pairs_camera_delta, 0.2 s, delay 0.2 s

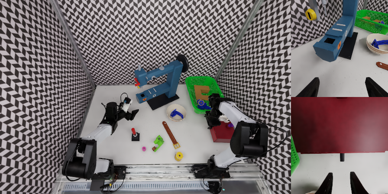R 436 184 851, 14 63 76, -4 77 -64, 32. L -85 73 861, 63 -33 70, 74 52 -42, 74. Camera 884, -2 -63 -78

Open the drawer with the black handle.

R: position x=+1 y=+2 z=-1 rotation rx=-0.3 ry=+0.1 rz=+0.1 grip=-1 | L: position x=+0 y=+0 z=+0 rotation rx=+0.1 ry=+0.0 rz=+0.1 grip=+1
